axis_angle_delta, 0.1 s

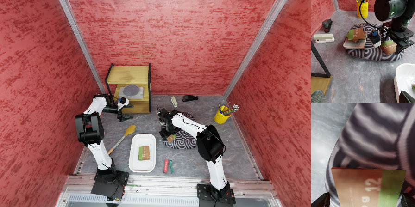R 299 -23 60, 3 -3 -100, 65 -76 4, 81. L 362 249 205, 22 -91 -36, -97 -23 -1, 87. Camera -118 13 883, 64 10 -76, 14 -99 -1

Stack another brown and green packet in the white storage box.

right position: 0.0 -0.1 -0.3; rotation: -0.94 -0.02 -0.34 0.5; gripper: 8.1
left position: 0.0 0.0 0.0; rotation: -0.55 -0.84 0.06 0.1; gripper: 8.7
